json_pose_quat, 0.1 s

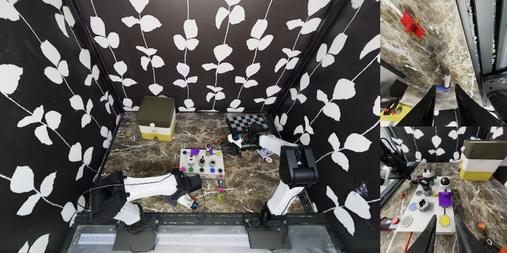R 332 -127 143, 3 94 -33, 100 -3 0, 33. L 107 143 61, 13 20 -97, -88 47 -2, 37. Camera -118 68 886, 63 -1 -77, 0 -100 1
{"right": {"position": [0.332, -0.127, 0.143], "rotation": [0.404, -0.585, -0.568, -0.415], "gripper": 0.033}, "left": {"position": [0.107, 0.143, 0.061], "rotation": [0.108, -0.511, 0.851, 0.055], "gripper": 0.037}}

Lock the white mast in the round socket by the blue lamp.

{"right": {"gripper": 0.034}, "left": {"position": [0.105, 0.149, 0.061], "rotation": [0.112, -0.509, 0.851, 0.066]}}
